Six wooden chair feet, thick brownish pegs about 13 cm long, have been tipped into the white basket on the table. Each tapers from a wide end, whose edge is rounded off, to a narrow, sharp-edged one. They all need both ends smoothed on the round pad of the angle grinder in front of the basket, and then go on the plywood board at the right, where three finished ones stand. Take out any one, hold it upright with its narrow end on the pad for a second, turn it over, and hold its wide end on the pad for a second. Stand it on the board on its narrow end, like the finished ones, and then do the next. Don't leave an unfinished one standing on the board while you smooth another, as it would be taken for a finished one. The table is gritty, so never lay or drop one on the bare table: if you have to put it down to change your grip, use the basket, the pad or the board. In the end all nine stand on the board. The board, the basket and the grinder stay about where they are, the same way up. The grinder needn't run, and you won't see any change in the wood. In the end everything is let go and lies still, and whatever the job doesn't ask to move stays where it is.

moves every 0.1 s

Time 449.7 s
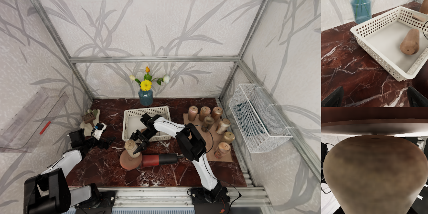C550 R457671326427508432568501426059 L421688358550548572582501443094

R501507500501500496490
R501507500500501496490
R501507501499501497490
R501507500
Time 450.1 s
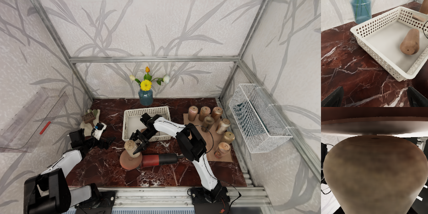C550 R457671325427509432568501427059 L421688358550548572582501443094

R501507500
R501507500
R501507500
R501507500
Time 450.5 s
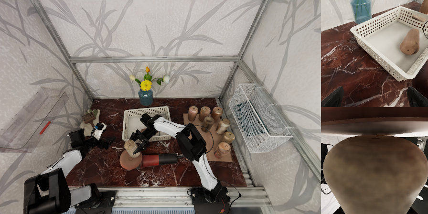C550 R457671325427509433568500426059 L421688358550548572582501443094

R501507500
R501507500
R501483500
R501459500
R502440500505500495490
R503421500508500495490
R503425499506500504490
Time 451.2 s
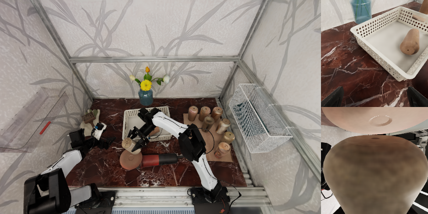C550 R456663327429528435567497426059 L421688358550548572582501443095

R514427498508501505490
R525432498509503502490
R521431499509502507490
R528434501512504510490
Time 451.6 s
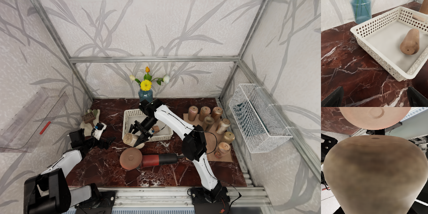C550 R462656330432542440564495423059 L421688358550548572582501443095

R535445499512504508490
R534449498512504509490
R536452501515505509490
R538459500516505507490
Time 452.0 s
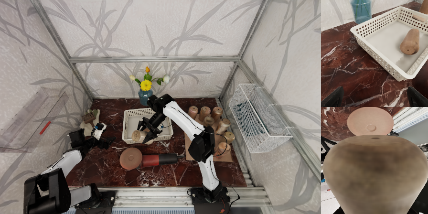C550 R474653332434556450559497419059 L421688358550548572582501443095

R531463499515504508490
R531467501517504507490
R531472502518504506490
R525472501516502507490
